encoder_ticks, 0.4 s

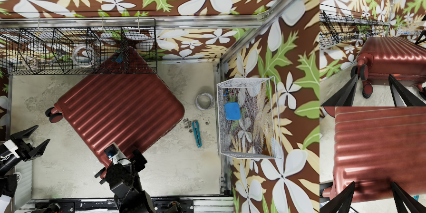R joints 32 84 89 -59 1 -1, 320 -104 259, 48 31 -82, 53 -85 0, 76. L joints 8 81 47 25 55 8, 398 221 254, 67 -74 -12, -74 -67 0, 65. Camera 449 -241 933, 7 0 -100, -2 -100 0
2408,3008,3065,1378,2054,2039,76,2140,2971,2579,2335,2676,2138,65

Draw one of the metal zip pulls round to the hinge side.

2403,3009,3067,1342,2056,2046,76,1964,2824,2488,2304,2426,2096,66
